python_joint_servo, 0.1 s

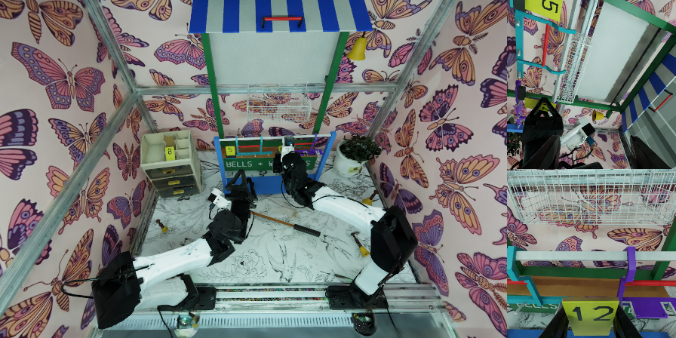R joints 40 98 74 13 35 6, 460 -55 302, 98 6 -17, 6 -100 0, 35. L joints -56 68 36 49 -47 -96, 293 90 357, 97 -13 20, -14 35 93, 58. Camera -115 62 903, 63 0 -78, -1 -100 -1
right.servo_j([0.696, 1.718, 1.285, 0.227, 0.615, 0.109])
right.gripper.move(0.035)
left.servo_j([-0.983, 1.191, 0.634, 0.862, -0.816, -1.669])
left.gripper.move(0.058)

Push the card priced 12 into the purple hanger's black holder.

right.servo_j([0.662, 1.792, 1.350, 0.274, 0.611, 0.019])
right.gripper.move(0.033)
left.servo_j([-0.983, 1.191, 0.634, 0.861, -0.816, -1.669])
left.gripper.move(0.059)
